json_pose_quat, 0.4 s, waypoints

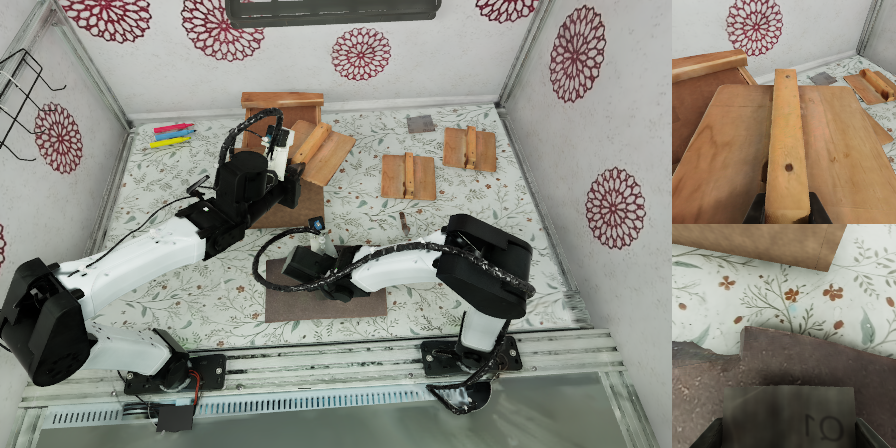R 218 -6 45, 62 14 -77, 20 -98 -2, 64. L 337 33 249, 81 -47 -34, -50 -87 1, 19. Camera -186 -29 861, 53 -2 -85, -6 -100 -2
{"right": {"position": [0.218, -0.006, 0.045], "rotation": [0.042, -0.937, -0.094, -0.335], "gripper": 0.064}, "left": {"position": [0.337, 0.033, 0.249], "rotation": [0.152, 0.791, -0.210, 0.553], "gripper": 0.019}}

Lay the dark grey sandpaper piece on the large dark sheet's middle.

{"right": {"position": [0.220, -0.004, 0.037], "rotation": [0.032, -0.933, -0.103, -0.342], "gripper": 0.054}, "left": {"position": [0.330, 0.036, 0.227], "rotation": [0.138, 0.812, -0.230, 0.519], "gripper": 0.000}}
